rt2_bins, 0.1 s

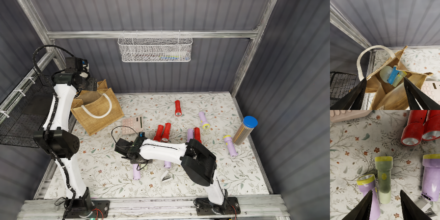R 218 47 71, 34 -1 -94, 1 -100 1, 52. L 545 352 294, 68 21 -70, 8 -97 -23, 74. Camera -124 -66 872, 64 0 -77, -2 -100 -1

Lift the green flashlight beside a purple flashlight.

0 128 128 121 128 128 128 111 115 124 132 126 126 125 45
